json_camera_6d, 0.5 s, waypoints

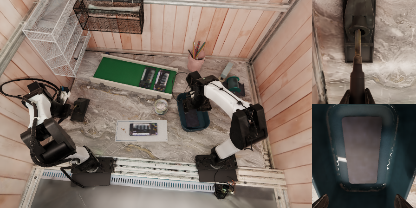R 200 34 935, 0 47 88, 100 -8 4, 86. L -448 51 908, 4 29 96, 99 9 -7, 19. Camera 942, 0 -46 -89
{"right": {"position": [0.200, 0.034, 0.935], "rotation": [-0.092, -0.877, 0.472, 0.996, -0.081, 0.043], "gripper": 0.086}, "left": {"position": [-0.448, 0.051, 0.908], "rotation": [0.104, -0.954, 0.281, 0.994, 0.088, -0.068], "gripper": 0.019}}

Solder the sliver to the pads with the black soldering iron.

{"right": {"position": [0.200, 0.034, 0.935], "rotation": [-0.092, -0.877, 0.472, 0.996, -0.082, 0.042], "gripper": 0.087}, "left": {"position": [-0.448, 0.049, 0.921], "rotation": [0.108, -0.952, 0.287, 0.993, 0.090, -0.077], "gripper": 0.000}}
